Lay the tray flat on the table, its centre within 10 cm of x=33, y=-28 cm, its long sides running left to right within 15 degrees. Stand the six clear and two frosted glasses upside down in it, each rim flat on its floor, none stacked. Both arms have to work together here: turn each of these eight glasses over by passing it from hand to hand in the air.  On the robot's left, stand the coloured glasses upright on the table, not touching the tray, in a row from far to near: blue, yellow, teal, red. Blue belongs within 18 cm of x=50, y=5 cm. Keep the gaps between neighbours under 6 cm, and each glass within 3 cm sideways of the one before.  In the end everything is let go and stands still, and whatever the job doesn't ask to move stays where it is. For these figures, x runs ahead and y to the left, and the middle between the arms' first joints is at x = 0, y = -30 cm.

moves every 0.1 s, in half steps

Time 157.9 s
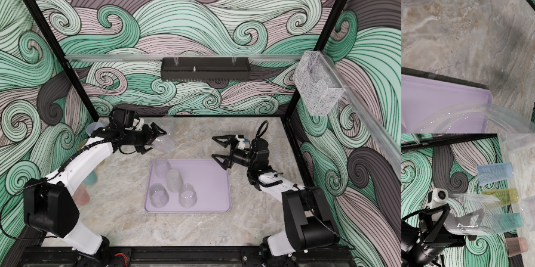C550 R514666375412508547500599484096 L461668384559565547561425526082

R478496493523488500500 L575454471494490435490
R478498493523486500500 L574456473496490435490
R478498493523486500500 L574456475498490435490
R478498493523488500500 L573456478498490435490
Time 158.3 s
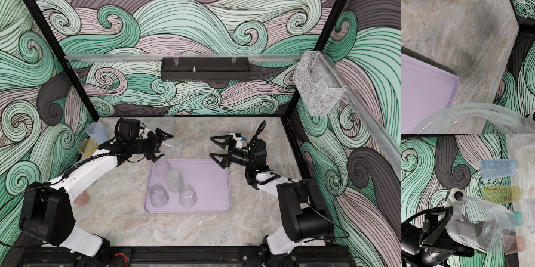C550 R512667376410504543500600491096 L470671380570553548538416538082

R475494492523488500500 L573454479500490434490
R473492492523490500500 L567452481500490436490
R474492494523490500500 L562448482503490439490
R472492497521492501500 L547442490508492449490
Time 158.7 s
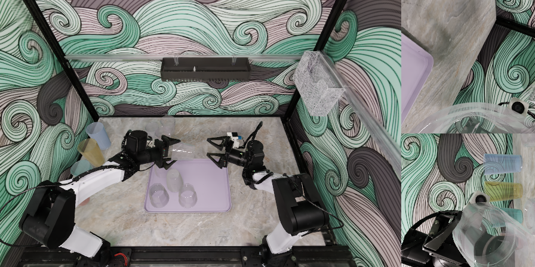C550 R509668375408501539500600499096 L480674375578539550514413547082

R472490497519492501500 L534442496510492458490
R456486499519492501500 L519444501513494470490
R447484501519494501500 L511454501512498481490
R447482503519496501500 L506464500511500487490
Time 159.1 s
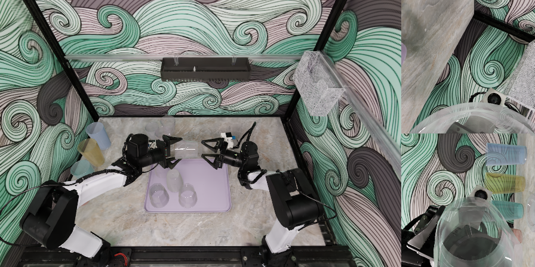C550 R502669374406499534500600503096 L483671376580529553502411546082

R454482507515500502500 L506470499510502491490
R466482511513504501500 L503474497509502494490
R470482512511504501500 L503478495507502494490
R474484511509504502500 L503482495507502494490
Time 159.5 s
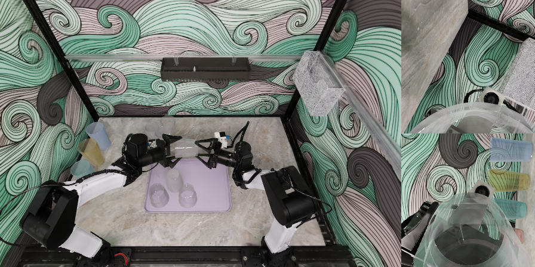C550 R497668374405497532499600506096 L483669376580526554500410544082

R476486512507504502500 L503484495505502497490
R480488511506504500500 L503486495
R480486511506504500500 L503488495
R480486509506504500500 L501488496
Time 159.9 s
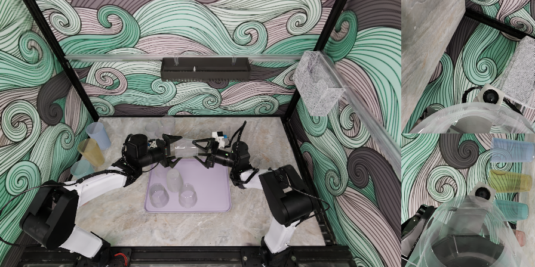C550 R495668374406497533499600507096 L483669376580525554499410543082

R480488509506504500500 L501490496
R484492508504504501500 L501494498
R488492511504504501500
R492492510504504501500
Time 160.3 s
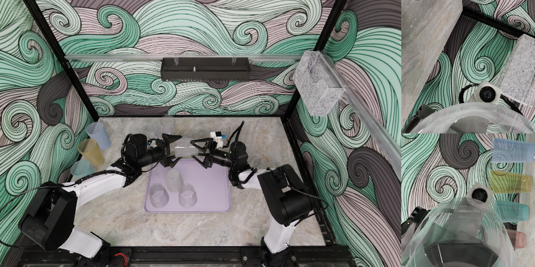C550 R493668374406497533499600507096 L483667376580524554499409542082

R494490510506504500500
R494488508506502500500
R494488508506502500500
R493490506
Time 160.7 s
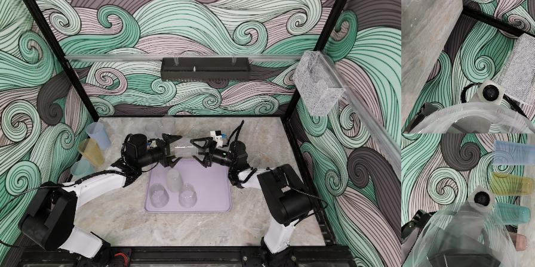C550 R493667375406496534499600508096 L484667376581524554499409542082

R497494503
hold
hold
hold
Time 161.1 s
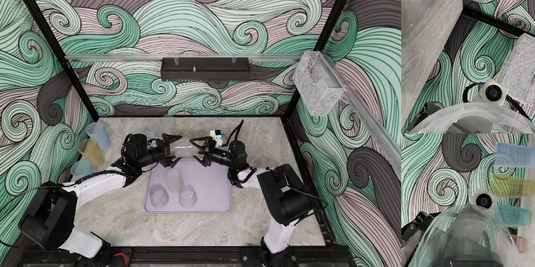C550 R492667375406496534499600509096 L484667376581524554499409542082

R500500500500500500460
R500500500500500500460
R500500500500500500477
R500500500500500500484
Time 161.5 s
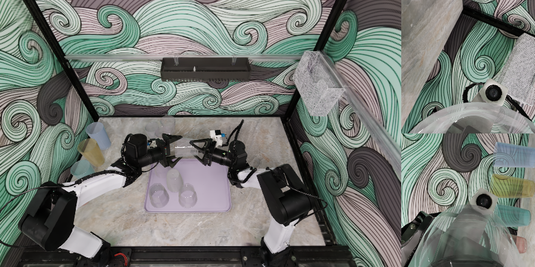C550 R492667375406496534499600510071 L484667376581524554499409542082

R500500500500500500484
R500500500500500500484
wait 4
L500500500500500500515
L500500500500500500515
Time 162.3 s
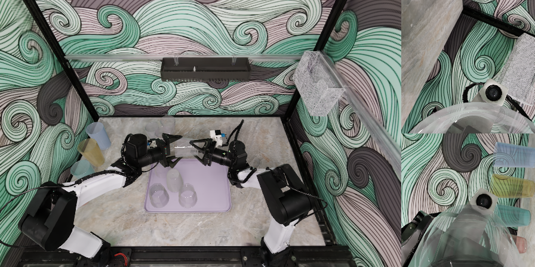C550 R492667375406496534499600510071 L484667375581524554499409542089

L500500500500500500512
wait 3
L490500501
L484500500
R508500500 L463502501501500504500
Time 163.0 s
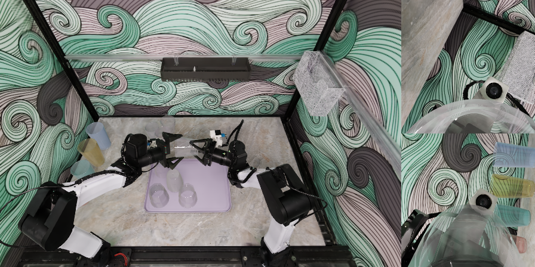C550 R492667375406496534499600510071 L484667375581524553499409542095

R515500500 L445504504500500506500
R528502495500498492490 L432510509500498516500
R536504487502496485490 L436522508498498525500
R543508475503496472490 L452526516499498537500
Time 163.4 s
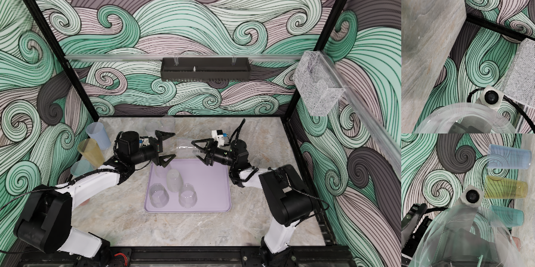C550 R495668376406500535503600509071 L475668378579528554505408540095

R540502461505492464490 L466524521501498545500
R532506449507488455490 L473530525499498552500
R528516448506486449490 L468552529496494557500
R529524449503486446490 L467572531491492562500
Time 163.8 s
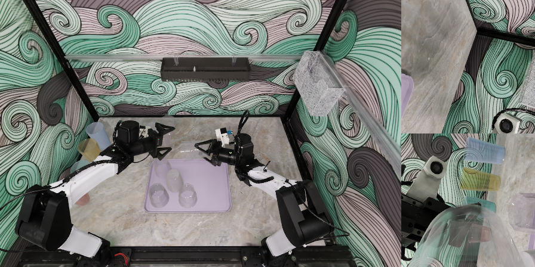C550 R499666371407517533523596516071 L473664383573538557523408533095

R530530449503488446490 L464582530488490565500
R534532446502490444490 L464578528489490565500
R536532446502490444490 L465572523491490564500
R538528445502490444490 L463568524491490564500
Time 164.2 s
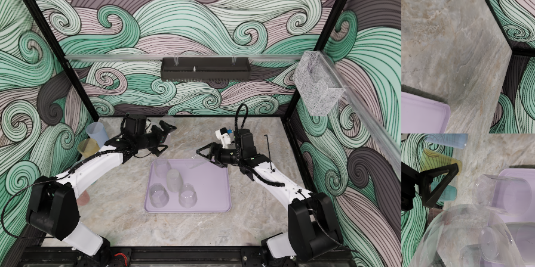C550 R503669366414540531547586520071 L471669389559555559545417533095

R535524444502490444490 L459568525492490566500
R534524440502490444490 L457566527492490566500
R536522439502490444490 L454564524492490568500
R539520441504492443490 L454564522492490568500
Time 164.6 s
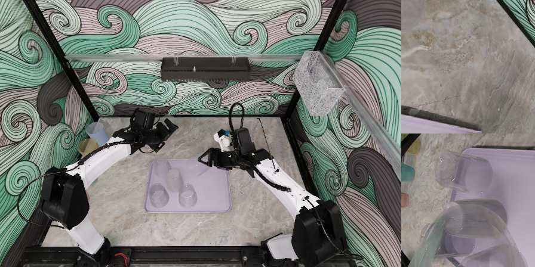C550 R507672360426561528567569526071 L469672395542567561565431532095

R542516444504492443490 L452562522492488568500
R542514444505492445490 L450560521492488568500
R545512448505494445490 L448558521494488567500
R545512448505494445490 L448556521495488569500
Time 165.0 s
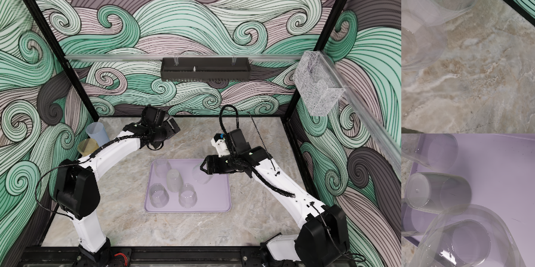C550 R510674354444578528582547532071 L467676400522574564580449532095

R547512449505496445490 L446554522495488569500
R547510451505496447490 L447550520494488567500
R547506457504498451490 L446546516493488564500
R544502462504500460490 L447540509493488555500
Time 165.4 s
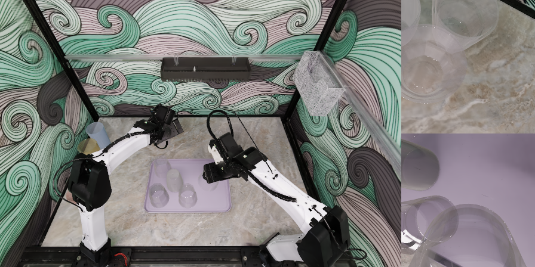C550 R514676348464589529589524538071 L465680405502575566589469532095

R540500469504502466490 L450536504494490549500
R536500472503502470490 L453534502493490545500
R532498473502502475490 L457534501492490543500
R529496476502502477490 L461532500491490539500
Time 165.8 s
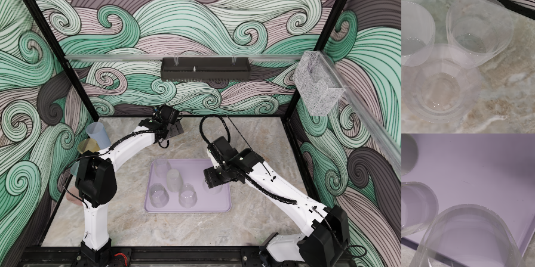C550 R516677345476592531591510540071 L463681408490574567593482533095

R529498476501502479490 L462534497491490537500
R527498477499502482490 L462532497492490535500
R524498482499504486490 L463530493491492529500
R521496484498504490490 L467528490492492525500
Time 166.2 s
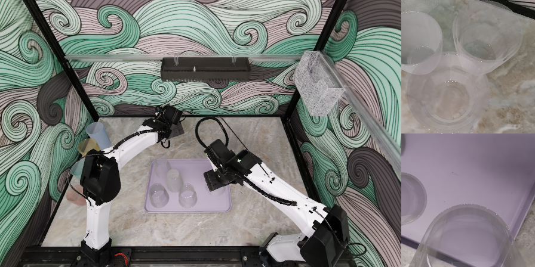C550 R518677344483593532591503541071 L462682409484572567593489534095

R517496487499504494490 L468526487491492521500
R515496488497504497490 L470524487490492519500
R514498488 L472526486490492519500
R513498486 L472526488490492517500
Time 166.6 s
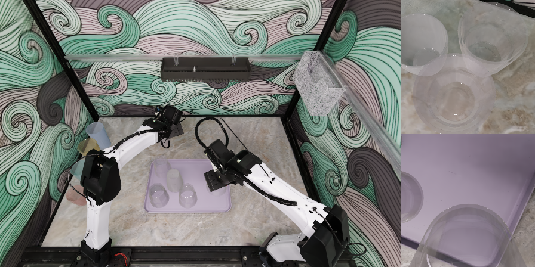C550 R519677344484593532591501541071 L461682409481572566593492535095

R512496489 L476524487491494515500
R510496491 L483518490494496510500
R505496495 L488506495497498505500
R501496498 L495504495
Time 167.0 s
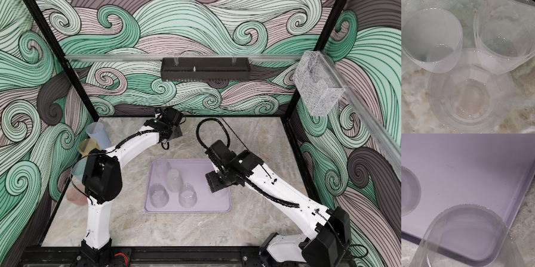C550 R520677342485594531592501540071 L458685408476573564593498537095

R500500500 L497504497
L498504499
L500504498
hold
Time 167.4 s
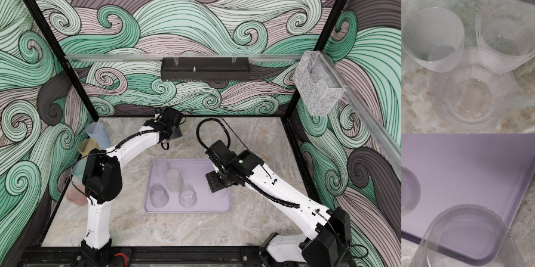C550 R520677342485594531592501539071 L458685408476573564593499537095

hold
hold
hold
hold
L502496501
L502496501
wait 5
R499526502 L499524513
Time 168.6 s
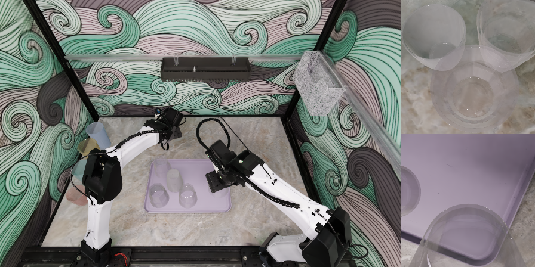C550 R520677342485594531592501539071 L458686408475573563593499537095

R500554500 L498554523
R501564498 L498564523
R505582495 L492572535
R498576500 L487568545
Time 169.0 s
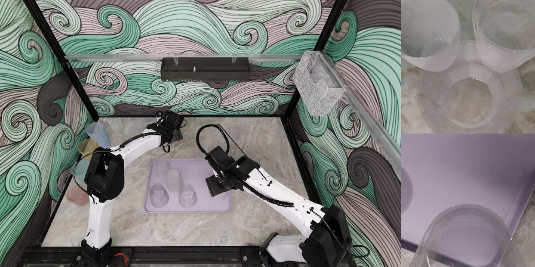C550 R520686342486594530592501539071 L458693410476573564593499536095

R497578503 L483560548
R497566503 L486550543
R495556503 L491534539
R497550503 L497520538
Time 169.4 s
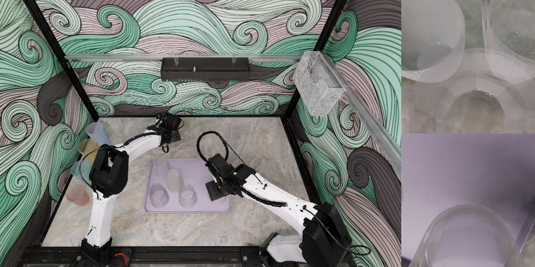C550 R520695342485594532592502540071 L455700415475574563593501537095

R498548500 L497510538
R501546498 L496508534
R503544497 L497508530
R505542495 L496512526
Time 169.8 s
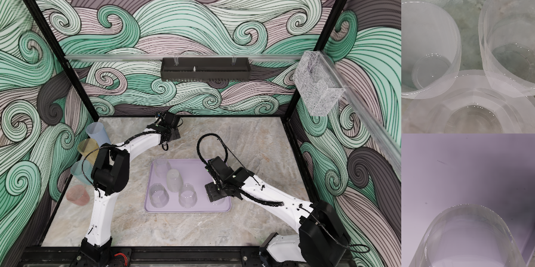C550 R519698343483593533592502540071 L454701419475573564593500537095

R505542495 L498512525
R506542492 L496514524
R506540492495500495490 L496512524
R508534490495500495490 L497510519
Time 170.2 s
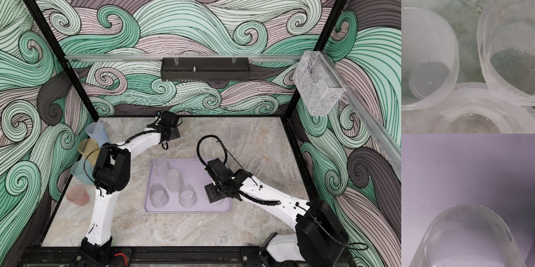C550 R519701343483593533592502540071 L453702421475573564593500536095

R508528490495500495490 L500508516
R510526489 L501508512
R510526489495500495490 L501508512
R511526487495500495490 L501508510
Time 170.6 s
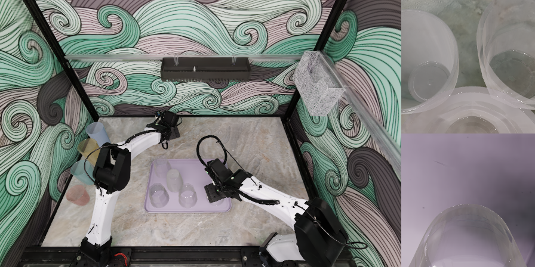C550 R519702343484593533592502540071 L453702421476573564593499536095

R510522489495500495490 L501508510
R506514492 L501508510
R501506498 L500504508
R501504498 L499500504
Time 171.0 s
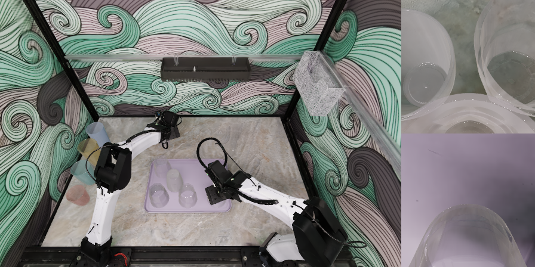C550 R520704342485594532592501540071 L453703422476574563593499536095

R501504498
R501504498
R501504498
R502504500
R501504498
R501504498
hold
R502504500500500500526 L500498500500500502471
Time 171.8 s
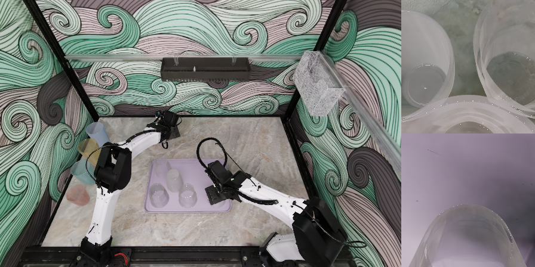C550 R520704342485594532592501540074 L453703422476574564593498536089

R502504500500500500526 L500498500500500502471
R501502498500500500520 L500498500500500502485
R499492502 L502498500500498502485
R497490503 L500498498500498502485
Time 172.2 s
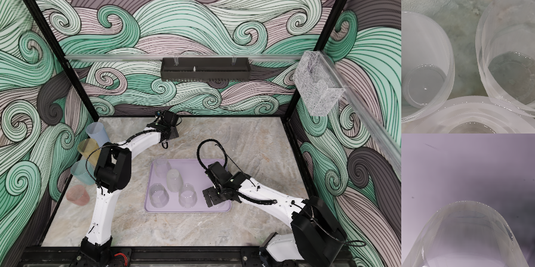C550 R520706342486594531592501540096 L453703422476573564593499536082

R497490503
R497482503 L501490498
R497474503 L501482496
R497452505501500504500 L505466488501498496490
R496432507501502506500 L507454480500498492490
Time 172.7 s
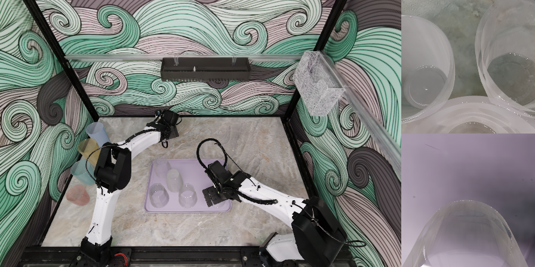C550 R520703342486594531592501540096 L453702422476574563593499536082

R493422512500502516500 L514442467501498479490
R493422514496504526500 L524426457502498467490
R494440516492504535500 L534416448504500451490
R488450519490502544500 L541420440505500445490
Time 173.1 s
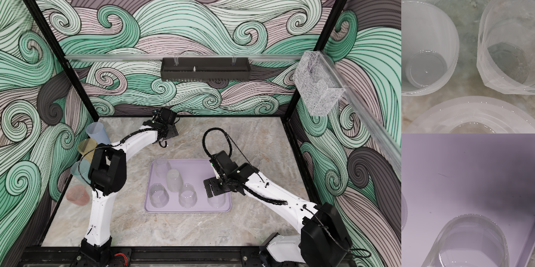C550 R520694346477592532593511535096 L455696417485577562592488538082

R479456522490500550500 L546436439501500440490
R468452527493498555500 L549446442503500437490
R461446533496496559500 L554450445502500435490
R459442535499496562500 L554446445504500433490
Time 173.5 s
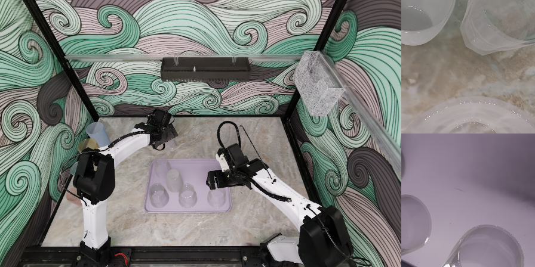C550 R519691350458586528590534529096 L459692408503580560585467540082

R460440537499496562500 L557436448506500433490
R458442537498498565500 L558430450507502430490
R459446535495498563500 L558428450507502430490
R461450533495498563500 L558428450507502430490
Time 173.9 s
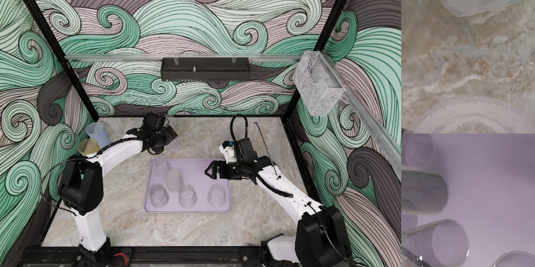C550 R516685356438573529578557524096 L465688399524577559572445542082

R463452532495498563500 L560430450507502430490
R466454529495498563500 L560428450507502430490
R467452531495498563500 L558426450507502430490
R469450533495498563500 L558424450507502430490
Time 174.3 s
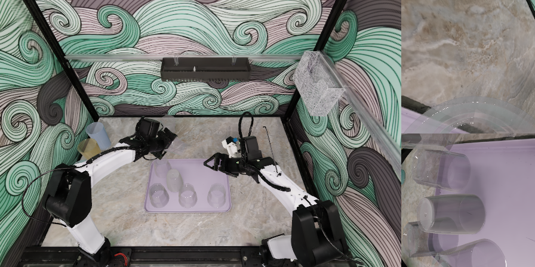C550 R513681362422555530561577518096 L469684392542568560553428545082

R470446535497498563500 L561420449509504430490
R473444534497498563500 L561418447509504430490
R475442533499498562500 L561416446509506430490
R478438534501498562500 L559414446511506429490
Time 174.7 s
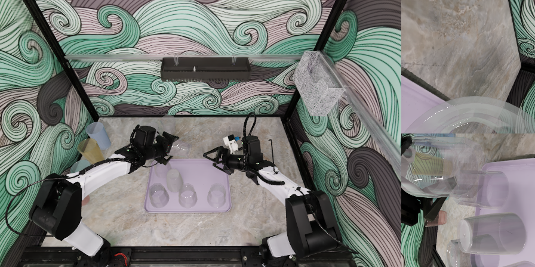C550 R510677367411534531539592511096 L475680384557555561530417547082

R480436536503500561500 L555414449511506431490
R482432535505500561500 L552414452512504433490
R475432531505500554500 L542418463511504444490
R467430525508500549500 L534422471513506453490
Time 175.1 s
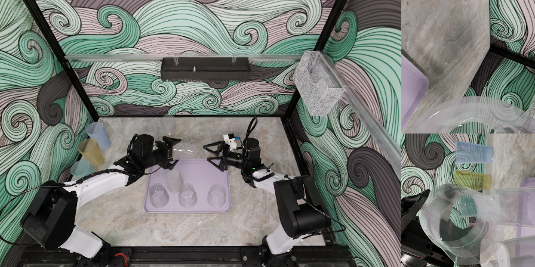C550 R507674374407512534514599504096 L481676378567541562509413548083

R456436515512500538500 L524430482514506466490
R450446504513500528500 L518442483513506476490
R455458503511500520500 L515450484512508483490
R465466507511502512500 L514454482511508485490
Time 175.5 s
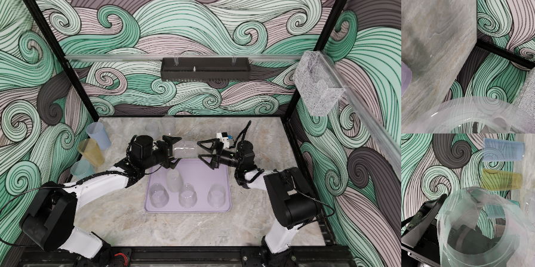C550 R499670374405500532502600504096 L482673378569536563503412547083

R474472511510504508500 L512456483511508487490
R476474512512504505500 L512456483511508487490
R478472512514504505500 L511462487512508489490
R481476513514504505500 L508474492508506492490
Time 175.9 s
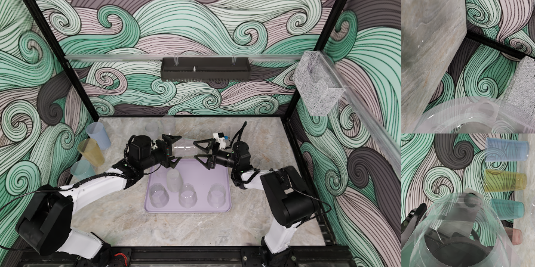C550 R495669374406499533501600504096 L483668376572529563499410543083

R486476512514502505500 L505492497503504495490
R485476512514502505500
R484474510513502503500
R482472509513502503500 L498504500
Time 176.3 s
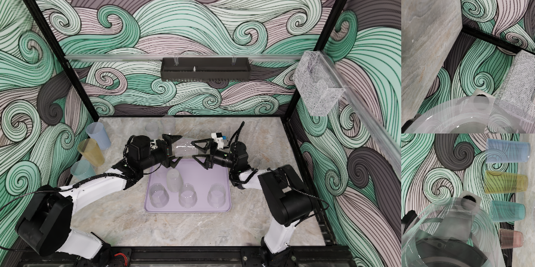C550 R493669374406499534500600504096 L484667376574527562498409542083

R487474507513502503500 L498504500
R494478510511502503500 L498504500
R497480511511502503500 L499504502
R498480509511502503500 L499504502
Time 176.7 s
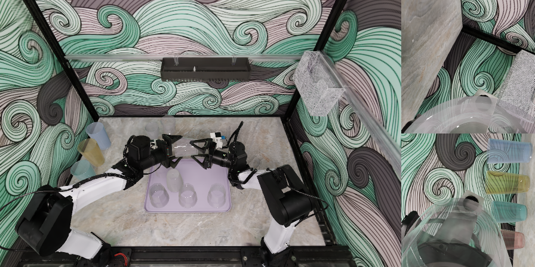C550 R492669374406498534500600505096 L484667376574527562498409542083

R498480509511500503500
R498480507511500501500
R497484505509500502500
R500492502506500500500
